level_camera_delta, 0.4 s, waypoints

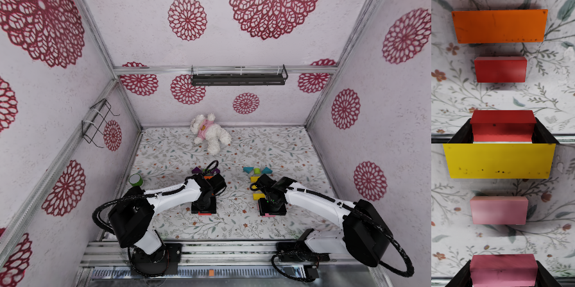R 233 831 281, 1 100 -1, 100 -1 1, 60. L -58 824 288, 0 100 0, 100 0 -1, 60. Camera 887, -1 77 64, 100 1 0

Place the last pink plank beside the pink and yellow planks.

R496542506501500501489 L499544505504500500493
